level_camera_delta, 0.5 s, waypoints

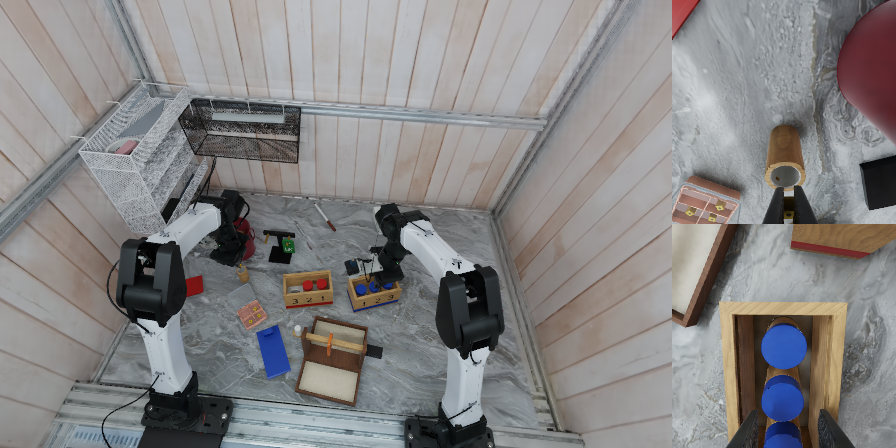R 123 779 449, -25 97 -4, -25 -2 97, 36. L -279 795 511, 0 100 2, 39 -1 92, 7. Camera 880, 1 77 64, 100 -2 0

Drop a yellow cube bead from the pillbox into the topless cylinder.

R554478493504511486501 L499503500499498499493
